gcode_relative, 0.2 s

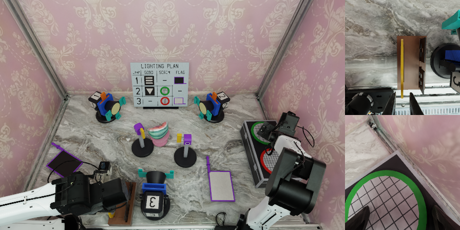R 388 -507 107, 61 -32 -73, -57 -81 -12, 87. L 98 172 154, 34 0 -94, -3 -100 -1, 18. Camera -127 -39 879, 63 -1 -77, -1 -100 1

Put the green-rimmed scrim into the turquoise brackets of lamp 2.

T1 G91 G1 X3.0 Y4.2 Z1.2 A0.0 B0.0 C0.0 S87.1
T2 G91 G1 X8.2 Y-1.1 Z5.0 A-0.3 B-1.4 C-0.3 S18.3
